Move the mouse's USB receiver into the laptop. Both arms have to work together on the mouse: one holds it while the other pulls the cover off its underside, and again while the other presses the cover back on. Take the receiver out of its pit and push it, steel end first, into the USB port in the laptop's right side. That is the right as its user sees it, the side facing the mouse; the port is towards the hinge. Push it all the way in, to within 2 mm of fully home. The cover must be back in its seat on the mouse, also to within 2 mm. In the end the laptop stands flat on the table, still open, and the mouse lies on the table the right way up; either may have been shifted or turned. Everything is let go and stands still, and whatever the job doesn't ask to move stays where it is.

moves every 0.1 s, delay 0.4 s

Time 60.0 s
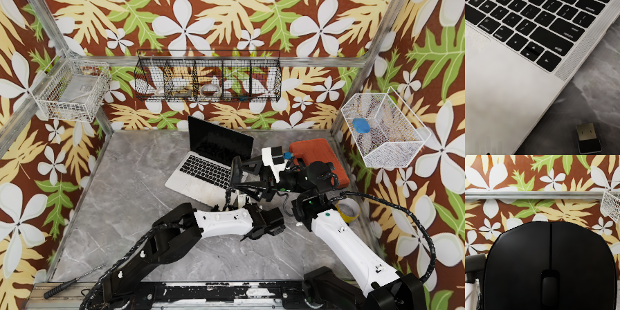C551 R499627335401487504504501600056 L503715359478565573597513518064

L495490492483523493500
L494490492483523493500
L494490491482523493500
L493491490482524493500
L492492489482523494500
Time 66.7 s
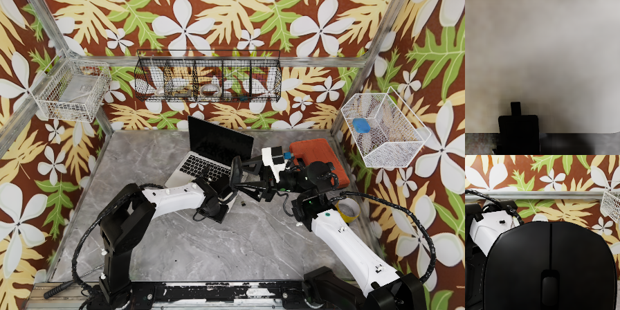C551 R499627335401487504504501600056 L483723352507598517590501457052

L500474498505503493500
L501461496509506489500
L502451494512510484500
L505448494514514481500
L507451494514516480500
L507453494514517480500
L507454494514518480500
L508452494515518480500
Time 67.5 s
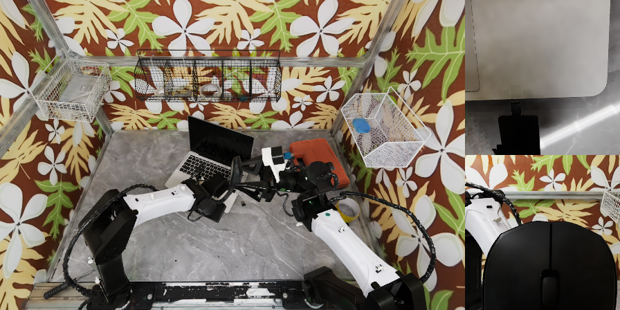C551 R499627335401487504504501600056 L482710350519595526588496452052

L509451493516519479500
L510450493516519479500
L509450492516519479500
L510449492517520479500
L509448490517520479500
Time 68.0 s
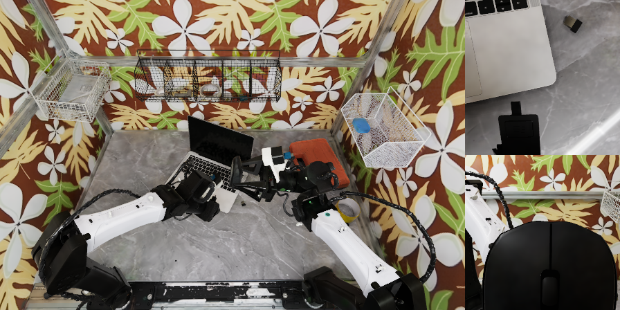C551 R499627335401487504504501600056 L482695347542585533577486438052

L509447489517520478500
L509446488518520478500
L509446487518521478500
L509445486518521478500
L509445486519521478500
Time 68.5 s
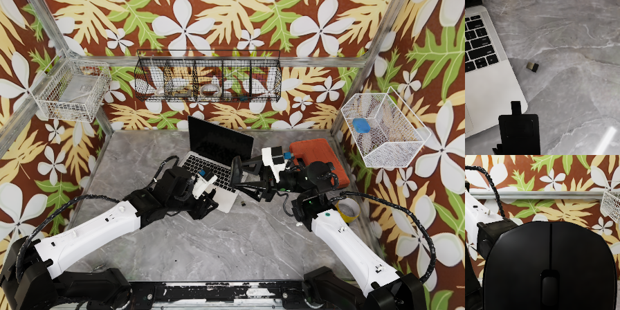C551 R499627335401487504504501600056 L483678345566566536561481423052

L508444484519521478500
L506443483520521478500
L505442482520521477500
L504441481521521477500
L504441479521521477500
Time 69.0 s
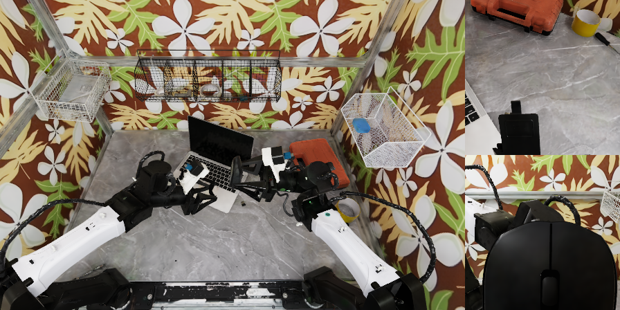C551 R499627335401487504504501600056 L485660342586541530540482410052

L503441478521521477500
L510450479517520481500
L517460482513520484500
L517474486509516490500
L514479488508512493500
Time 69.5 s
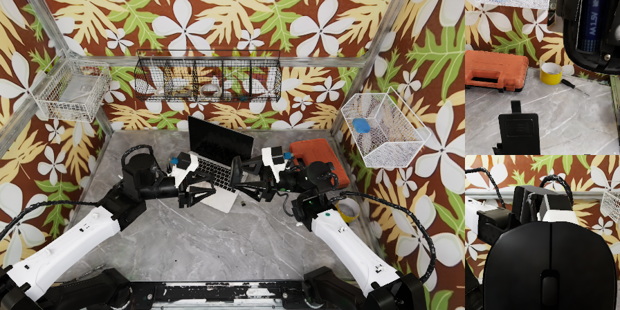C551 R499627335401487504504501600056 L486641339598513517518492402052

L510480486508509494500
L509482488507508495500
L507485490506506496500
L504488492505505496500
L501488492505504496500
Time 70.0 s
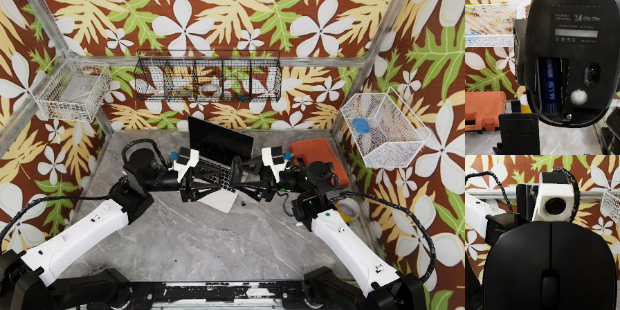C551 R499627335401487504504501600056 L492635338600503503504496400052

L501488493506504496500
L501489493505504497500
L501489493505503497500
L500490494505503497500
L500493495504502498500
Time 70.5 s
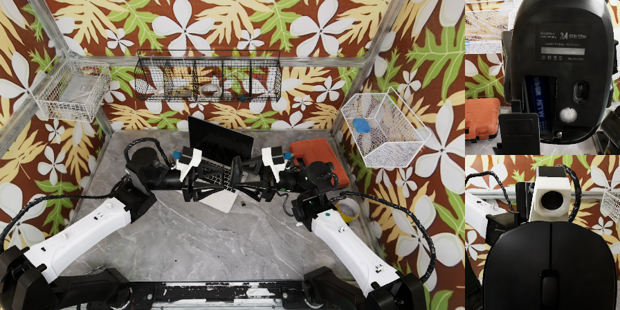C551 R499627335401487504504501600056 L493634337600501501501496400052

L499495497503501499500
L499497498
L500498499
hold
hold
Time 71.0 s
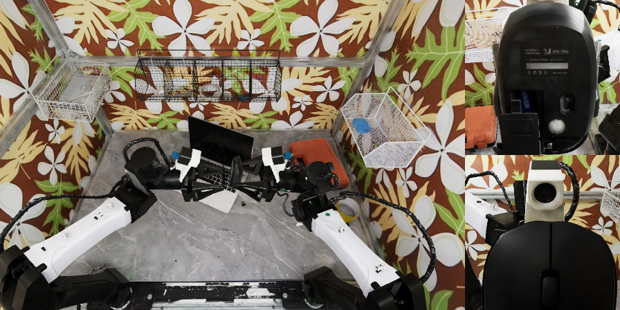C551 R499627335401487504504501600056 L493632336600499498498500400052

hold
L502501500499500500500
L504502500
L507503500498501501500
L508504502498502501500
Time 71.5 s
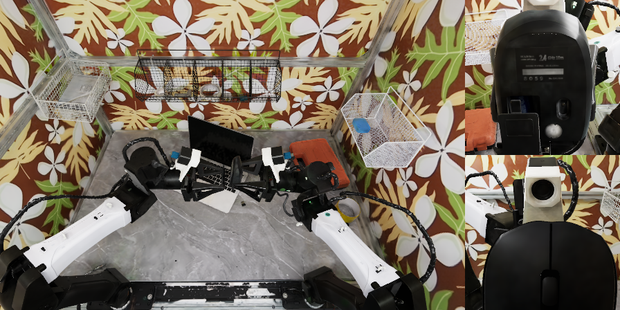C551 R499627335401487504504501600056 L494632335600499497497501400052

L510505503498502501500
L510509504497502502500
L508509503497501502500
L505506503
L504506503
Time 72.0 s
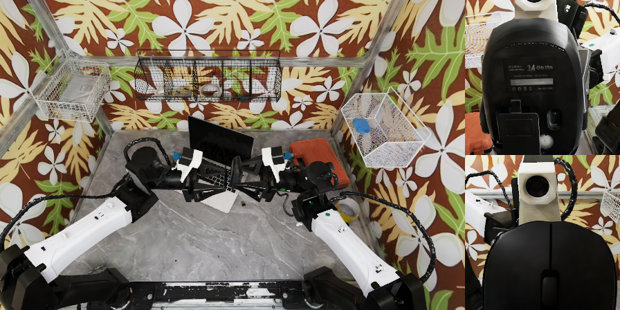C551 R499627335401487504504501600056 L495631334600499495495501400052

L504507503
L504507503
L503507503
L503506502
L502505501
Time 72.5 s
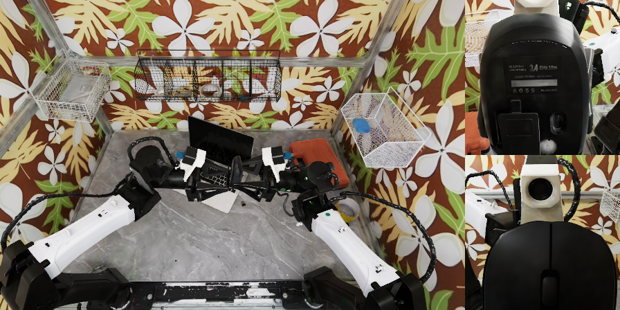C551 R499627336401487505505501600056 L496632335600499494494501400052

R498500498 L502504501
R498500498 L502504500
R498500498 L501503500
R498500499 L501503499
L500502498
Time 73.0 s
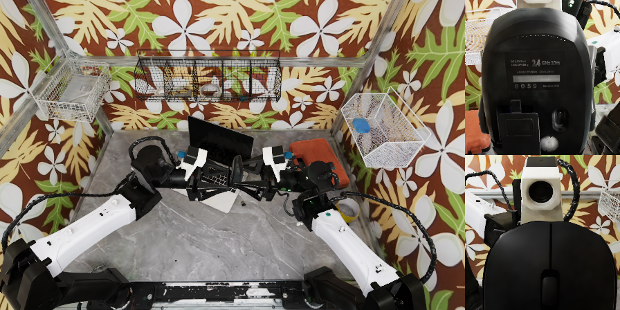C551 R500627336401487505505501600056 L497632335600499495495500400052

hold
hold
hold
hold
hold
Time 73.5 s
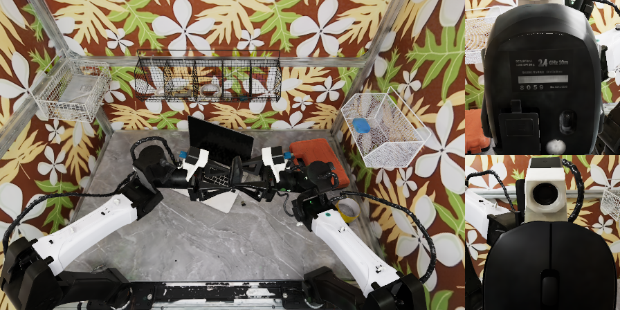C551 R499627335401487504504502600056 L498633335600500494494500400052

hold
L501501499
L503501499499501500500
L505501499
L507501499499502500500
R501499501 L506501500
R501498501 L505500499
L504500499
L504500499
L504500499
L504500498
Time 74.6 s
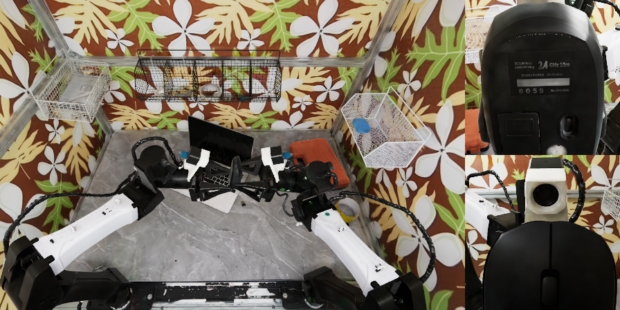C551 R499628336401487504504502600056 L498633335600500494494500400052

L503500498
R500499498 L503501497
R500499498 L503500497
R500499498 L502501497
R499499498 L502501497
R499499497 L502501497
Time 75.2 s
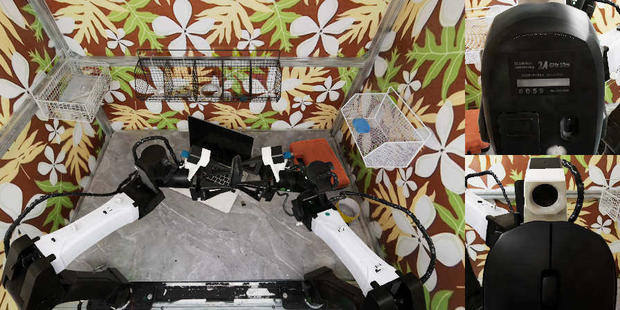C551 R499627336401487505505502600056 L499633336600500494494500400052

R499499498 L502501497
R499499497 L502501497499502501514
R499499498 L502501497499502501512
R499500497 L502501497499501501507
R499501496
R500501498 L496496503
L495495504503498499500
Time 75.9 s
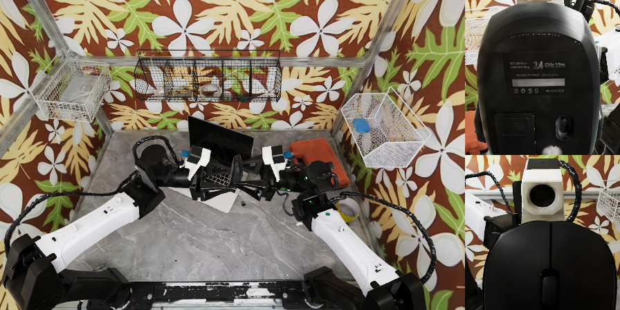C551 R499627337401486506506501600056 L499633336600500493493499400061

L489493505503496498500
L486493503504495498500
L483493503504495498500
L487497502503496498500
R501502501 L489502502502496499500
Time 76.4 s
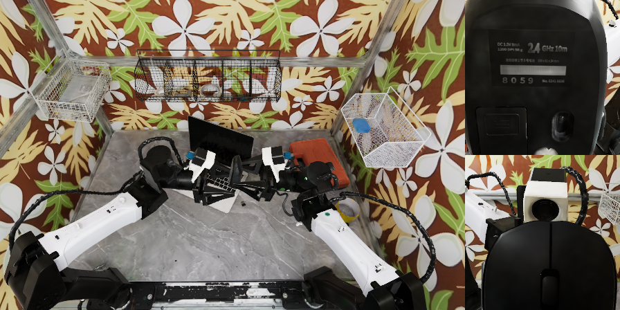C551 R499627336401486505505500600056 L501635334599502490490496401064

L490505503501496500500
L488503504501495499500
L487501504502495499500
L488501503502496499500
L491502503502496499500
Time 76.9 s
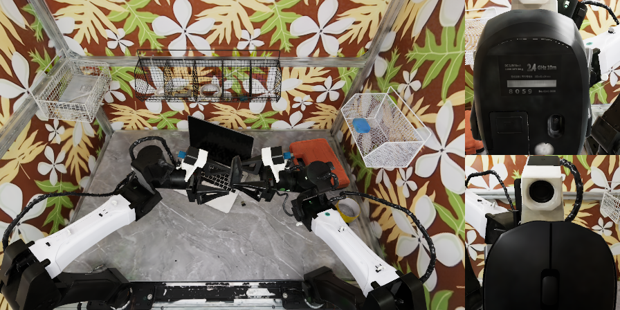C551 R499627335401487504504500600056 L497632334600500493493499400064

L494503503501497500500
L495504503
L496503503
L496503503
L496503503
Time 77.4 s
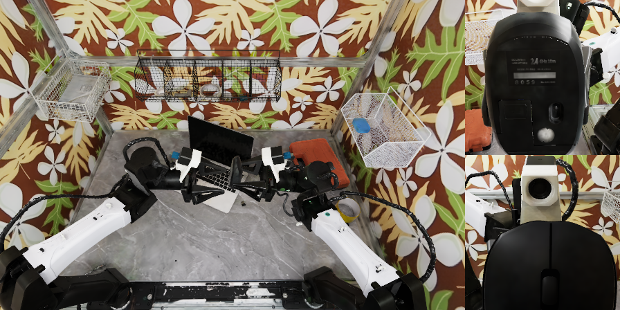C551 R499627335401487504504501600056 L494631334600499496496500400064

L497503503
L498503502
L499502502
hold
hold
hold
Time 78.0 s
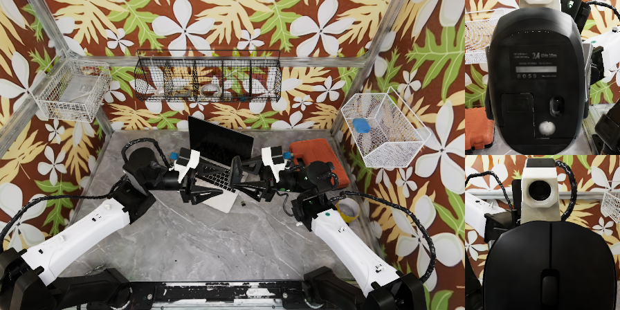C551 R499627335401487504504501600056 L493632334600499497497500400064

hold
R502514503498503494490 L486504501500499500495
R505527507496505488490 L472508502500499501495
R506530508495505486490 L470509502500499501495
R507534510494506484490 L481518500500500504495
R507535509494506483490 L492532500498500507495
R508534506495505483490 L497542503497499509495
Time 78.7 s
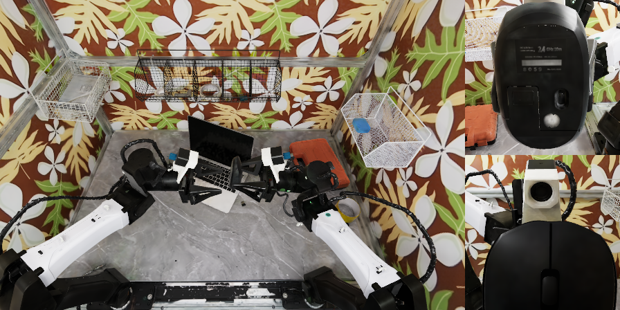C551 R499629335401490506506502600056 L489634336600500501501500400060

R510535504495506482490 L499548506496497510495
R511536503495506481490 L501548508497496510495
R511535501495506481490 L502547510497495510495
R512536499495505481490 L503550512497494511495
R513537498494505481490 L503552513496494511495
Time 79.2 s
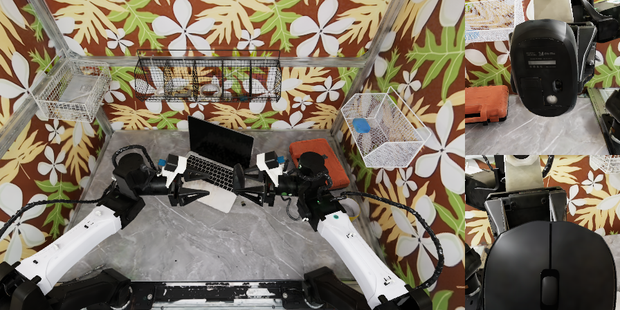C551 R502641338401510513514508599056 L483644337600506504504500400052

R513536497494505482490 L503551512497494511495
R513535497494505482490 L503551512497493511495
R513534497495505482490 L504550511497494511495
R512532496495505482490 L505548509498494510495
R513533495495505482490 L505548510498494510495
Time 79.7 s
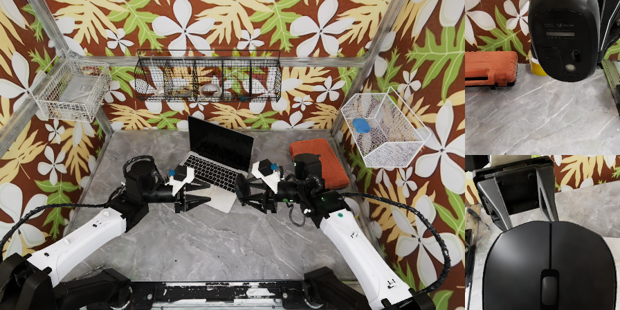C551 R506655338407533519524512596056 L482661341598519511512498401043

R512534494494504482490 L505547510499494510495
R511533492494503482490 L505543511500494509495
R512536490494503482490 L505543511501494509495
R513539489493504482490 L505543511501494509500
R514539488492504482490 L505542511501495509500
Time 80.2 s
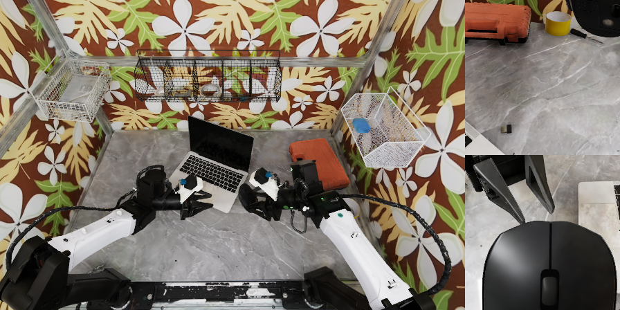C551 R511666337418552523534512593056 L482679344593532517520495402035

R516541487492505481490 L505542512501495509500
R517542487492506479490 L505543511501495508500
R515536488493505483490 L505534509502496506500
R516537489492506481490 L505530506502497505500
R518540490491507480490 L505525506502497503500
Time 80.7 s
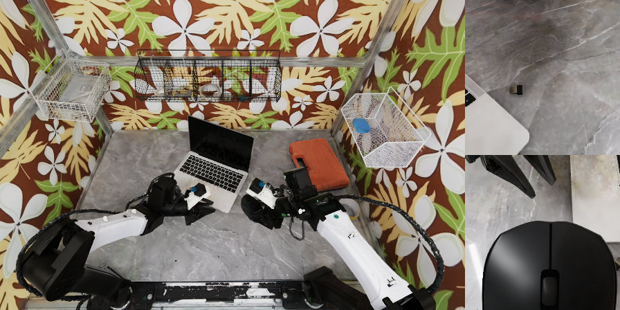C551 R516679335432570524542510590056 L483696347587544523528495404030

R514534491492506483490 L506519505502498502500
R516539492491507481490 L505520502
R517541493491508480490 L505518501
R514534494492506484490 L505514500
R515537495492506482490 L505509499
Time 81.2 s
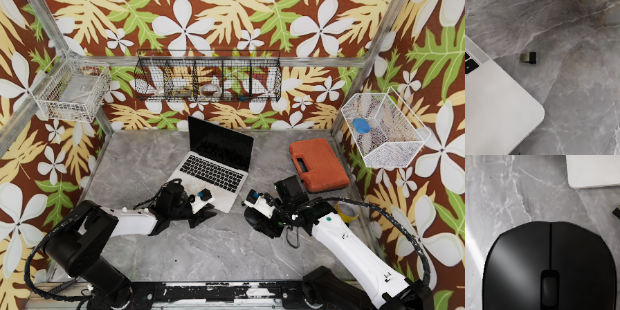C551 R521693331454586521550506586056 L483711350580553528534497406030

R514535497494506482490 L505503499
R511532496494505484490 L505501498
R511530496493505485490 L505503497
R509525498494504488490 L504504497
R507524498493503489490 L503504497
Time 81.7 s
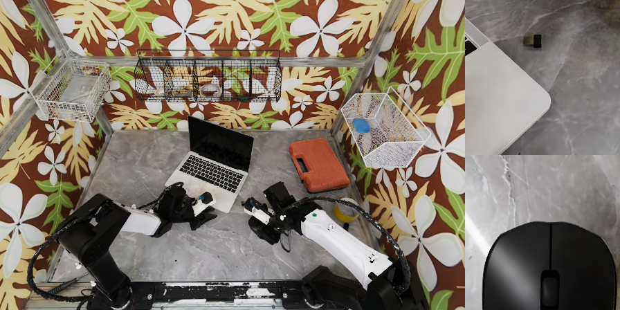C551 R526706329475596515558502582056 L483715351580553529535498406030

R506519497494502491490 L502504498
R504516496494501492490 L501502499
R502513496494500494490
R501512497494500494490
R500510498494500495490
